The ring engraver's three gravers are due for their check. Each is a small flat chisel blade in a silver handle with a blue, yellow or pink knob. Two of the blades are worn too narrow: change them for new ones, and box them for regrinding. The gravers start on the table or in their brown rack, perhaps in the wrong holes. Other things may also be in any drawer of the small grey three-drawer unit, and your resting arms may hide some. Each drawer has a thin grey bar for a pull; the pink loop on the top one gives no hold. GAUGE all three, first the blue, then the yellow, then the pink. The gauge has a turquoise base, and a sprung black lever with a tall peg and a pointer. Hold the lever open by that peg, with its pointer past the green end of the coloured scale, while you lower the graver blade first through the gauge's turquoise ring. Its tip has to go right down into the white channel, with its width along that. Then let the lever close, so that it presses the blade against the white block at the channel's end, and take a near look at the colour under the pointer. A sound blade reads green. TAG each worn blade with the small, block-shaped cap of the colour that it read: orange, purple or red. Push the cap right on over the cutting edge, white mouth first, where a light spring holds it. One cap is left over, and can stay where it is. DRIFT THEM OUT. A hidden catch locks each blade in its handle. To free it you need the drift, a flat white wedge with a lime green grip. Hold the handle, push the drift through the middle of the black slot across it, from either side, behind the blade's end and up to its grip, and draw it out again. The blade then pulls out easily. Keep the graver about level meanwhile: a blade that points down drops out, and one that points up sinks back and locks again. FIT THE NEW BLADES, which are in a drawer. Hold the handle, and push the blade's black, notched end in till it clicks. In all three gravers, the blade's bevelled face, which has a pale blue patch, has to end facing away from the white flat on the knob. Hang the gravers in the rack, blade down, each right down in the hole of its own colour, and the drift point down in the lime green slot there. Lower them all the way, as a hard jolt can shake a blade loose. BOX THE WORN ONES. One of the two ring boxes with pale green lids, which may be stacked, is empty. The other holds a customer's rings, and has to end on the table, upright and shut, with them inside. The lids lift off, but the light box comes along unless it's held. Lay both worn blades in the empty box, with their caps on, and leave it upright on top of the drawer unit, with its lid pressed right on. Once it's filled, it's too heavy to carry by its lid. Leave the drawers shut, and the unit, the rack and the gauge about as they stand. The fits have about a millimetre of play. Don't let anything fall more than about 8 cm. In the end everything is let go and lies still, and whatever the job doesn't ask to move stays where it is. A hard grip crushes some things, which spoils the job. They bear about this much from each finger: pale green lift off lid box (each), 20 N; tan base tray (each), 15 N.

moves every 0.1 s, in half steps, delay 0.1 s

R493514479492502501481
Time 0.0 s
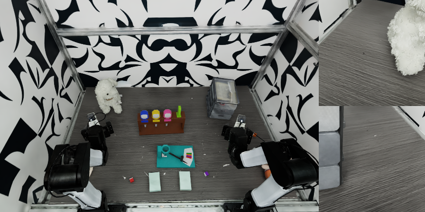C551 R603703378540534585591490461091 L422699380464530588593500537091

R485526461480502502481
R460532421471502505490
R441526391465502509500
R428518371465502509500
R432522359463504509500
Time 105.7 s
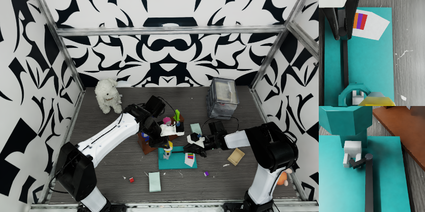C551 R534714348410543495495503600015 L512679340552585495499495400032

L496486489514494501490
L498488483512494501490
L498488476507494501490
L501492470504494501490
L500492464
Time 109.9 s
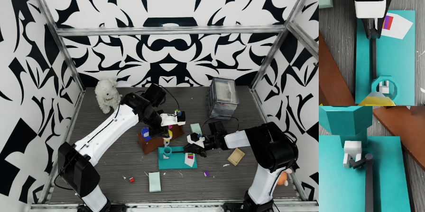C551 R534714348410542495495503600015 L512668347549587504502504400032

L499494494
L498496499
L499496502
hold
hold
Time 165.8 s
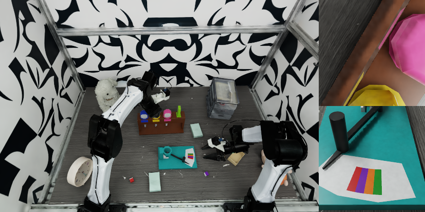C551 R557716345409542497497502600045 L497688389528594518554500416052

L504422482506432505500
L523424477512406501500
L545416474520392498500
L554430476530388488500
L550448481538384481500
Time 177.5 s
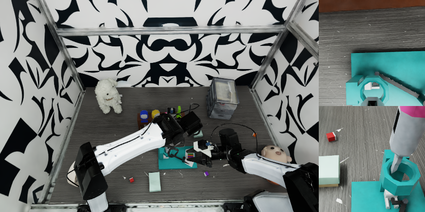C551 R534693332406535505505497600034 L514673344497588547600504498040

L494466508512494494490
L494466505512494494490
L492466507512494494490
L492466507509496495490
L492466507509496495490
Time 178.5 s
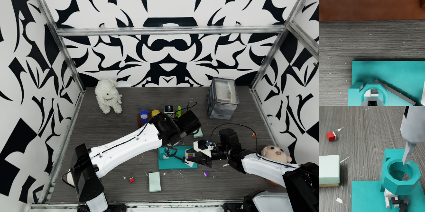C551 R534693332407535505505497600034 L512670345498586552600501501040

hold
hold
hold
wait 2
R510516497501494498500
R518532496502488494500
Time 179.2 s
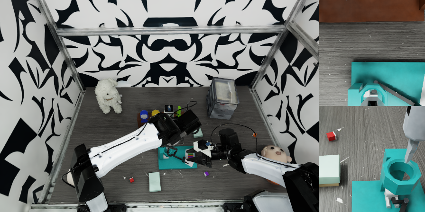C551 R534694332407535505504497600034 L513669345499585552600501501040

R535562514497488490500
R544580534497490488500
R528566542499492492500
R506548535504492495500
R480522520508494499500
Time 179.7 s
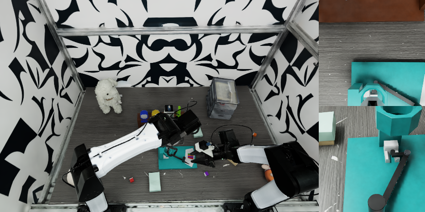C551 R541709336410543499502505600034 L513669345499585552600501501040

R465508516509496502500
R456500514510498503500
R459506514506502502500
R467510513
R473514509501504498500
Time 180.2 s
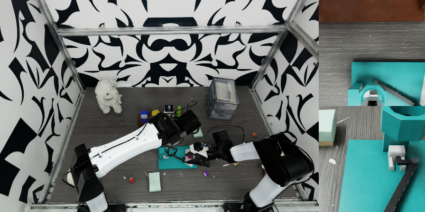C551 R535712336409542496496503600034 L513669345499585552600501501040

R481510508501504498481
R488508506501504498481
R495506509500504497489
R499506502
R502506507
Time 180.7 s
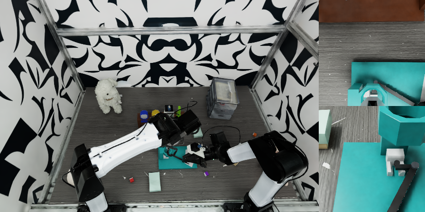C551 R533713336409542497497501600015 L513669345499585552600501501040

R506506515
R509506525
R511504531
R511496539
R507496543
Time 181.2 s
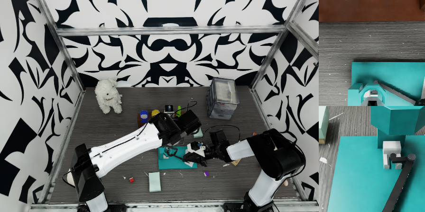C551 R534714338410542495497505600015 L513669345498586552600501501040

R504494546
R502492547
R500492548
R499490547506500502500
R497490540506500502500
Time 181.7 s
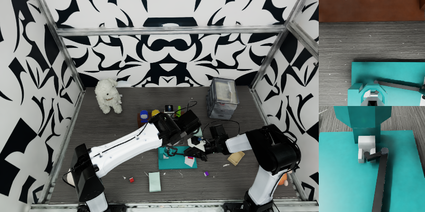C551 R535715345410543495497506600015 L513669345498586552600501501040

R497490533506500502500
R497490523
R497490520
R499490517
R499490517
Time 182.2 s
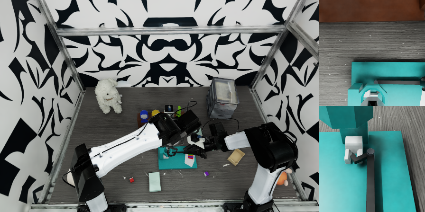C551 R535715347410543496497505600015 L513669345498586552600501501040

R499490517
R499490517
R499490514
R498492509
R499496504
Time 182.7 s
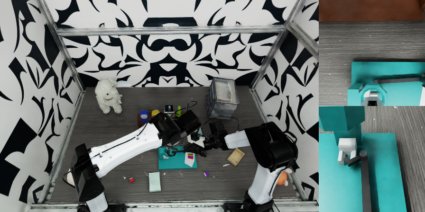C551 R535714349410543496498503600015 L513669345498586552600501501040

hold
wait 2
L500502500498498499490
L498504499
L500506500
L502506501
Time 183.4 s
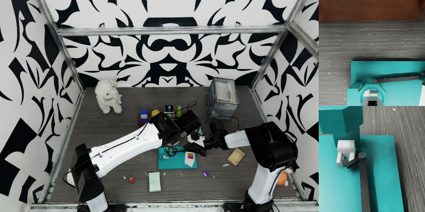C551 R535714350409542496497503600015 L513669345499586551600501501040

L502512501501498496490
L502518501501498493490
L502520501501498493490
L496520499501500493490
L494512501503498492490
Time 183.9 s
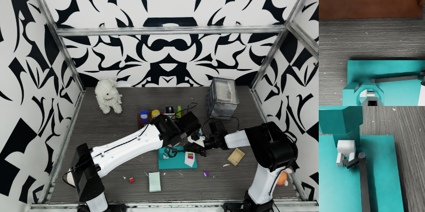C551 R535714350409542496497503600015 L514672345500586551600500500040

L493510499503498492490
L490504500505498491490
L490502500506498489490
L489502501506498489490
L489502501505498491490
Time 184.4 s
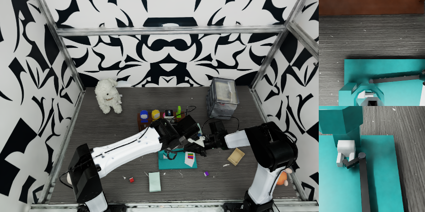C551 R535714350409542496497503600015 L514677345501586551600498500040

L487504500503498492490
L486506499502498494490
L483504499502498494490
L487504500501498496490
L490502503501498498490
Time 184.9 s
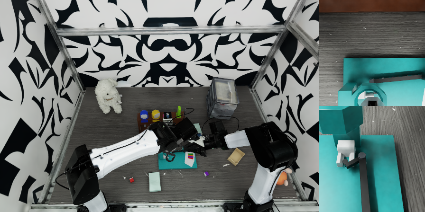C551 R535714350409542496497503600015 L513679344502586551600497500040

L493504502
L493510502500498500490
L493510502
L492510501
L492510501
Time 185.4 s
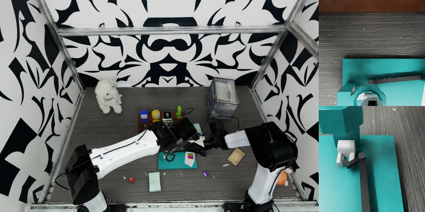C551 R535714350409542496497503600015 L513680344503586551600496500040

L492510501
L490510503
L492510501
L492508501
L494504501
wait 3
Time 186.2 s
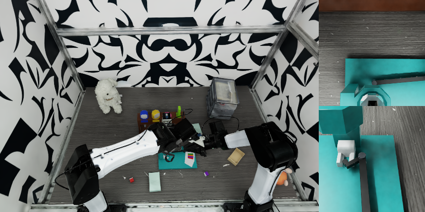C551 R535714350409542496497503600015 L512681345502586551600497501040

hold
L500500500
L500502500499500502490
L500504500
L502506501
L502508501
L504510501
L506516502
L506522502
L506522502
L504524501
L506526502
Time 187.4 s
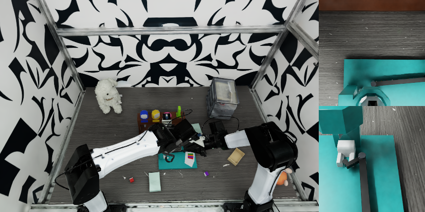C551 R535714350409542496497503600015 L512682345502586551600497501040

L504524501
L504526501
L506526502
L506524502
L504524501
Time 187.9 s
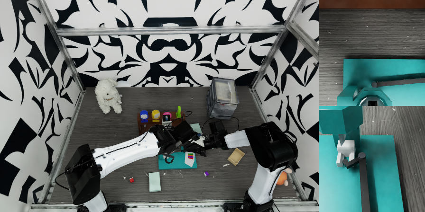C551 R535714350409542496497503600015 L512685345502586551600497501040

L504526501
L504524501
L504522501
L504520501
L504524501499500504490
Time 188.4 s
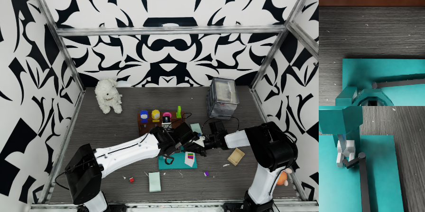C551 R535714350409542496497503600015 L512687345502586551600497501040

L506524499
L507522501498500506490
L506524499499500507490
L504524498499500507490
L505522496499502507490
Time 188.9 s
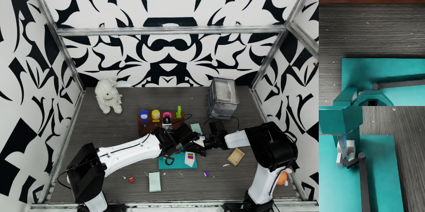C551 R535714350409542496497503600015 L512690345501586550600498501040

L504518498501500506490
L504516498
L503514500
L501512498
L500512500
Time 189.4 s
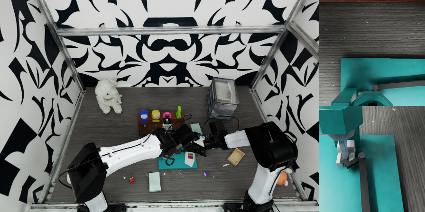C551 R535714350409542496497503600015 L512691345501586550600499501040

L500512500
L500510500
L500506500
L500504500
L500504500
L500504500
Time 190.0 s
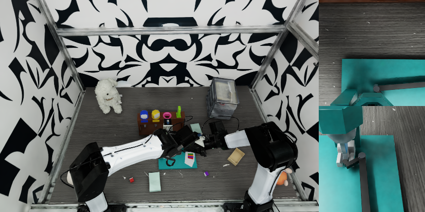C551 R535714350409542496497503600015 L513692345499586551600500501040

L500500500
hold
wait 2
R498500499
R498500496 L500500497498502503490
R499500489 L502498497
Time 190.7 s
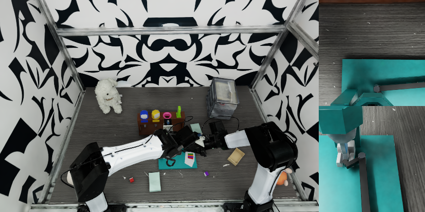C551 R535714350409542496497503600015 L513692345499586551600501502040

R498500483 L504498498
R498502476498500499509 L504498498
R499502472498500499509
R500500474497500498505
R499496479
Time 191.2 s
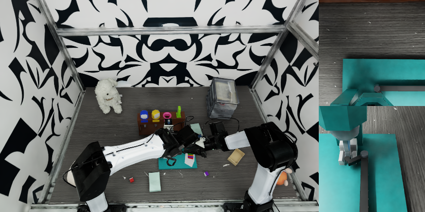C551 R535714349409542497498502600023 L513692345497586551600502502040

R498494480498500499510
R499494479498500499510
R497494478498500499506
R497494478
R499494479498500499513
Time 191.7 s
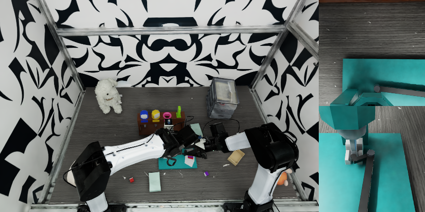C551 R535715347409542497497502600032 L513692345497586551600502501040

R499494479498500499513
R500496477497500498507
R501498473
R511488470495498496500
R522480469494496495500
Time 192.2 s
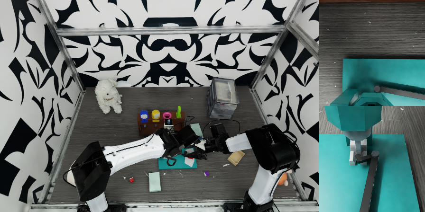C551 R535714346409542497497502600044 L513692345497586551600502501040

R543476468497494498500
R560476468498494499500 L500498500499500502490
R582498473500494500500 L500500500
R593518471499492502500
R582528470496492502500
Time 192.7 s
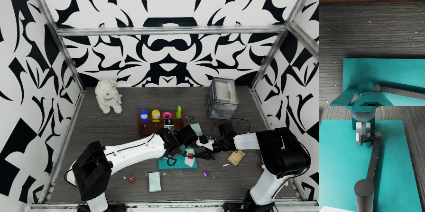C551 R546712346410544499499500600044 L513692345497586550600503501040

R563532468492494504500
R531520463491492505500
R515506471491494505500
R503496477491496505500
R499494479489498507500
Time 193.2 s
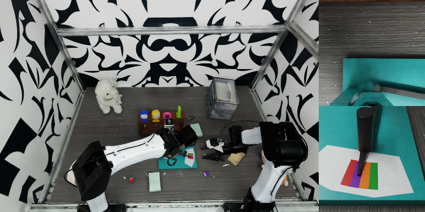C551 R557718346411545499498499600044 L513692345497586550600503501040

R496494476489498507500
R494494478488498506500
R494492478488498506500
R494492478488500506500
R496494482488500506500
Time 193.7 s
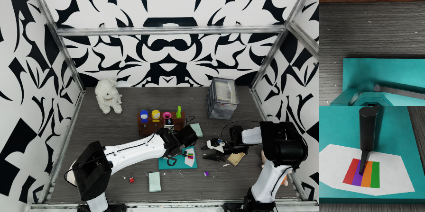C551 R558718345411545498498499600044 L513692345497586550600503501040

R497496485492500504500
R499498489493500502500
R499500492
R499502494
hold
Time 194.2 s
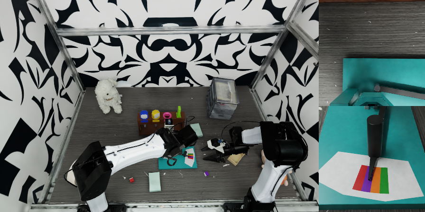C551 R557717343410543497498503600044 L513692345497586550600503501040

R500502497
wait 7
L500498500
L501496498
L503496500
L502496501
L502496501
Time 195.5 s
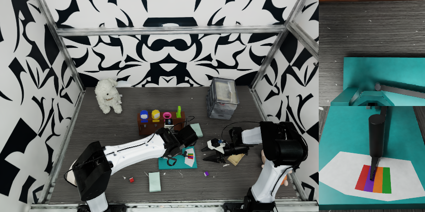C551 R557717343410542496498504600044 L513692345497587550600503501040

hold
L502496501
L503496502
L502498501
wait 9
L500500503
L502500501502500501490
L502502501
hold
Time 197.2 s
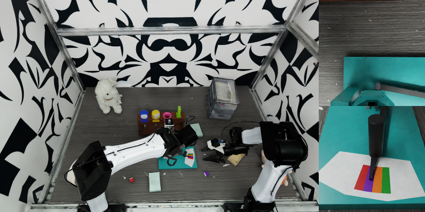C551 R557717343410542497498503600044 L513692345496587550600504501040

hold
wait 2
R504494485498494493492 L500500503
R509486472495488486492 L500498503500500497490
R520474458499474469495 L499492502
R531460453508462453500 L496486502501500493490
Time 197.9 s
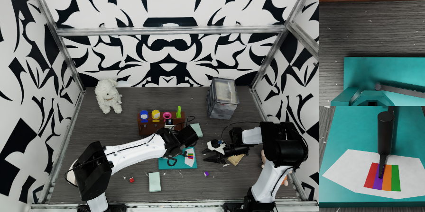C551 R558717341411545493496506600038 L513692345496586550600504501040

R541470451517448439500 L493480502500500490490
R547490440518440431500 L490472500499500489490
R543510438513444434500 L490460497499500489490
R540516445511454443500 L486450495499500492490
R530508465508468461500 L485438493
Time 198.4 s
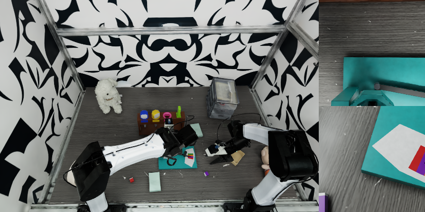C551 R563712334435573478468500595038 L513690345497587550600502501040

R520500480507478475500 L486428492497500498490
R513498490504486485500 L483418492
R508494493502490491500 L481418488496500502490
R505492496502494494500 L481416488
R504490498502494497500 L478416486495500506490
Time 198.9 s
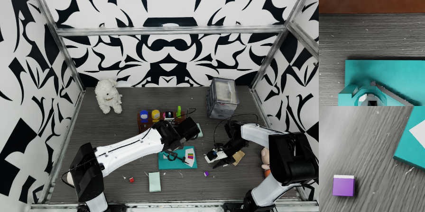C551 R566714331447581474459502591038 L514678345499586551600500501040

R503490500502494497500 L480424490495500506490
R503490500502494497500 L483436492495500506490
R502490501 L485468493494500508490
R502492501 L486490495494500508490
L485504493494500508490
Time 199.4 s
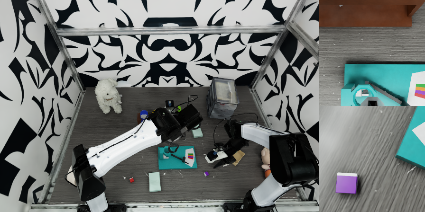C551 R566713331449582474457502590038 L514662346502585552600497501040

L486506495494500508490
L488504496496500505490
L490502497
L490502497
L491502495
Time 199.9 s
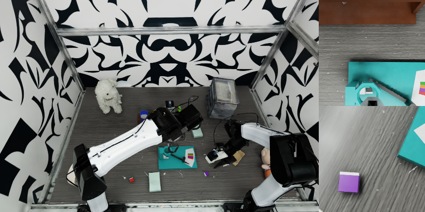C551 R566713330450582473456502590038 L514663345500586551600499501040

L492502497
L492502497
L496500499
hold
hold
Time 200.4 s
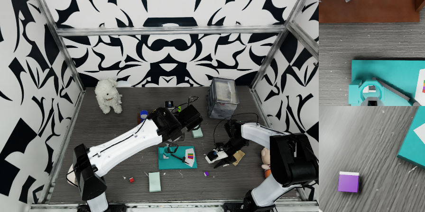C551 R566712330450582473456502590038 L513663345499586551600500501040

hold
hold
R491502495502508501500
R483502489503514502500
R472512474509518505500
R468520460512520507500
